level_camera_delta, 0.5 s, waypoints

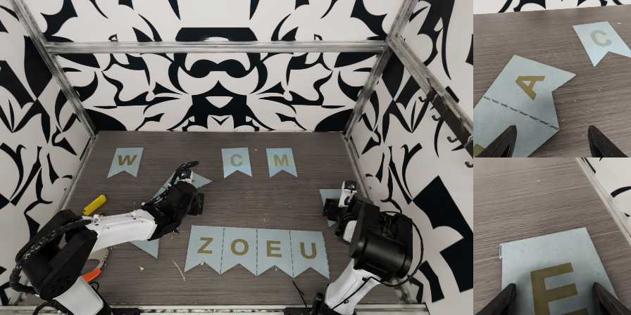R 385 866 488, 15 60 78, 98 0 -20, 77. L -154 802 485, 10 62 78, 99 1 -13, 76. Camera 882, 1 78 63, 100 -1 0

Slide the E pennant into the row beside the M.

R440530505485498505500 L408532492502468502501
